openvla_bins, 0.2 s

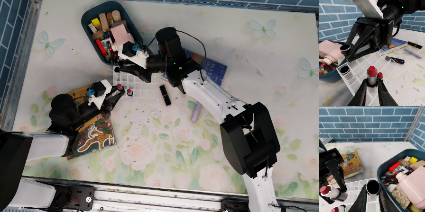R -116 -130 695, -93 -1 36, 10 -97 22, 20. L -131 -50 703, 75 -54 39, 63 76 -17, 20. Camera 750, 0 -23 -97

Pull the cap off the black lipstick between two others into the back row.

128 132 132 127 128 128 42 129 130 131 128 128 128 38
